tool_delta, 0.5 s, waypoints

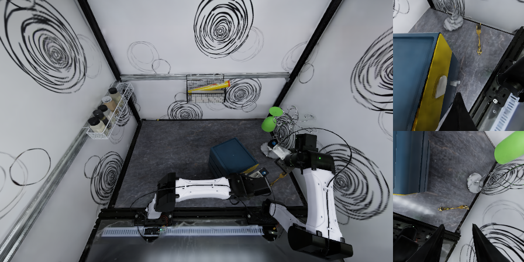R 429 625 333, 12 88 46, 76 -38 52, 50. L 256 690 249, 44 75 49, 58 17 -80, 0. Camera 893, 0 76 65, 100 0 0

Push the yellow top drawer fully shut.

R500500500500500500501 L508482511500499502501
